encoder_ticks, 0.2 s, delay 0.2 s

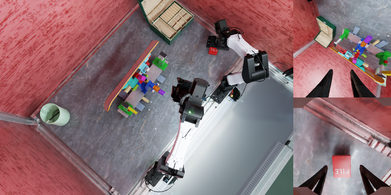R joints -34 80 44 -41 7 26, 204 -468 49, 12 -24 -96, -87 -49 2, 75. L joints -68 96 113 -69 -27 98, 216 -44 332, 63 -35 -69, -17 80 -57, 39. Camera 149 255 1323, 13 -16 -98, -77 -64 0
1665,2953,2551,1577,2125,2342,75,1271,3137,3335,1267,1741,3163,39

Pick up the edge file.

1660,2987,2536,1639,2122,2333,76,1271,3137,3335,1267,1741,3163,40
